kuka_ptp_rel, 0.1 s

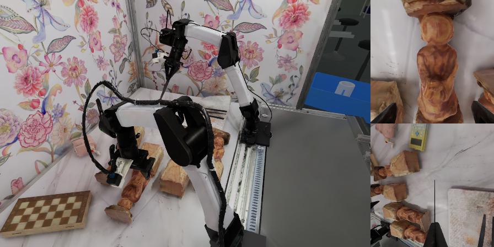R joints -10 121 130 -92 -30 -2, 423 -295 234, 20 47 -86, -6 -87 -49, 2. L joints -19 116 95 -73 -2 -112, 351 188 95, -4 5 -100, 100 5 -4, 95. Camera 11 595 675, 28 -75 -59, -94 -34 -1

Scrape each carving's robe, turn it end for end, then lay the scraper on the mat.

R: GRIP(0.0)
L: PTP_REL {A1 0.08, A2 0.17, A3 0.18, A4 -0.17, A5 0.11, A6 0.12}
L: GRIP(95.2)
